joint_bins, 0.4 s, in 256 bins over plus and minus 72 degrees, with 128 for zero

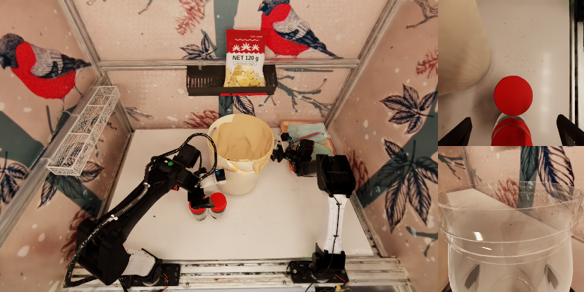R joints -4 135 72 50 -54 -10, 549 -207 76, 64 76 -15, 76 -65 -2, 69. L joints -28 80 70 -59 29 50, 230 91 191, 4 -55 -83, -100 -10 2, 89. Camera -121 60 889, 64 -1 -77, -2 -100 0

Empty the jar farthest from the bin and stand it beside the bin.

128 135 127 136 129 128 77 128 128 128 128 128 128 243
